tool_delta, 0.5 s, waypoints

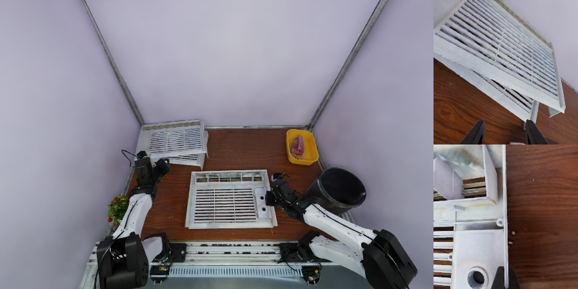R 246 831 350, -13 81 57, 99 16 0, 4. L -275 719 470, 8 49 87, 78 -57 25, 41. Camera 891, -2 78 63, 100 2 0

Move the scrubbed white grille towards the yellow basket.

R554482443520510512496 L500500500500500500501
